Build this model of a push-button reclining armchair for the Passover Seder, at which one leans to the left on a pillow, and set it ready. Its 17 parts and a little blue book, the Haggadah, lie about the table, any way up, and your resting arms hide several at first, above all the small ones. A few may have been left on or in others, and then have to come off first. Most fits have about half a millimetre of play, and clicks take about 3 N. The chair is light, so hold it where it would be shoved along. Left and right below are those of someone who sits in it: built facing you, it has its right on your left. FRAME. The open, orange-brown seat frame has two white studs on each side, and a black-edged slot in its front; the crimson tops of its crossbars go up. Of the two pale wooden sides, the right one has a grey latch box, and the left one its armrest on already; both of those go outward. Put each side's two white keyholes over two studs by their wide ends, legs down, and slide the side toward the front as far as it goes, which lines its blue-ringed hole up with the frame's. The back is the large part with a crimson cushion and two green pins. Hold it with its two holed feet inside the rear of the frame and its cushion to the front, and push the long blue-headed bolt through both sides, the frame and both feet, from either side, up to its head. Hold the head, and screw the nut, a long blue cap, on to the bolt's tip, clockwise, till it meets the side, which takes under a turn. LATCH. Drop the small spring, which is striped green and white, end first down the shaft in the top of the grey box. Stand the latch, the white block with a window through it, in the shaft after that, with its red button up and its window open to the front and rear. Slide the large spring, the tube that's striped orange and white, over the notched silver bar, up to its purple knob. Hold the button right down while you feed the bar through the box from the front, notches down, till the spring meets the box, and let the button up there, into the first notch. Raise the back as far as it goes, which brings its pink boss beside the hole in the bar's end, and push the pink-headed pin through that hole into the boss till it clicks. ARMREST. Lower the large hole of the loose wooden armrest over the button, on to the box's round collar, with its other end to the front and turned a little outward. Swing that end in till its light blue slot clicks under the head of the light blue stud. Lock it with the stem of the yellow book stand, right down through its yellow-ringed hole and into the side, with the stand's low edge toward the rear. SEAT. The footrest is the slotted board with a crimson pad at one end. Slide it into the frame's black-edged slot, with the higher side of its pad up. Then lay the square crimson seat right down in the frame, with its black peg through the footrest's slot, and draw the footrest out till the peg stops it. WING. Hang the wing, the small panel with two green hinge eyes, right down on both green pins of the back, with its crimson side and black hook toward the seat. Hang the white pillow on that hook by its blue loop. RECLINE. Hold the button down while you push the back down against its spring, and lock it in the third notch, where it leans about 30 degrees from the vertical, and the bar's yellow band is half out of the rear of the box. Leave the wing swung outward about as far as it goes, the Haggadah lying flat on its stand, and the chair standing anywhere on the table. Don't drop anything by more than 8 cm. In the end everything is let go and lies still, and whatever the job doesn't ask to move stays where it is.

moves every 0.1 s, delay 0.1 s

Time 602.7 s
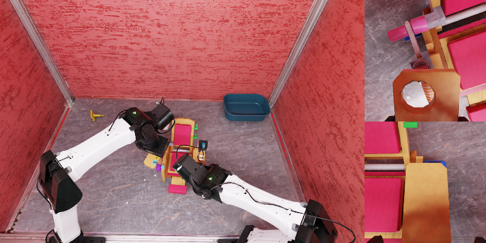C551 R522683343507570571600499492073 L481675354514597522591496460048

L503501503
L501504502
L500506502
L500509502
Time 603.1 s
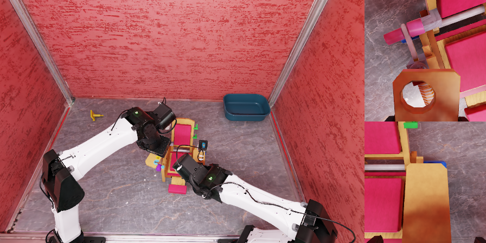C551 R522683344507570571600499492073 L482676355514597522591496459048

L500508502
L500504502
L501500503
L500500502
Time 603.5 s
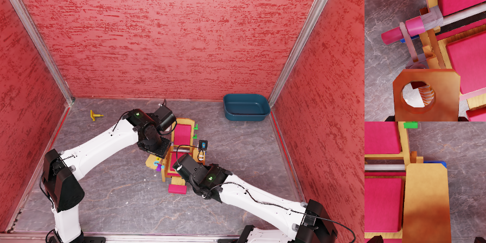C551 R522683344507570571600499492073 L482678355514597521591496459048

hold
hold
R500507507
R500512512
R499512512
